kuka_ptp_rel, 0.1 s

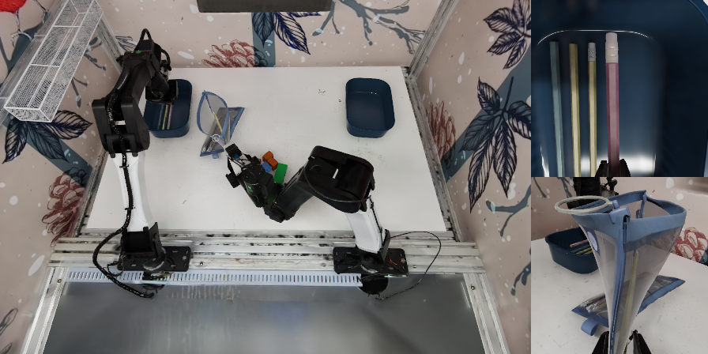R joints 65 116 43 66 31 -5, 290 92 121, 84 53 -11, 55 -83 14, 15. L joints 4 139 128 -62 3 0, 540 333 75, 27 -2 -96, 6 -100 4, 6. Camera -198 -36 882, 47 3 -88, 1 -100 -2

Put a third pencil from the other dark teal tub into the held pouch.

R: GRIP(0.0)
L: PTP_REL {A1 -0.95, A2 -5.54, A3 -5.30, A4 0.63, A5 -0.61, A6 -3.39}
L: GRIP(0.0)
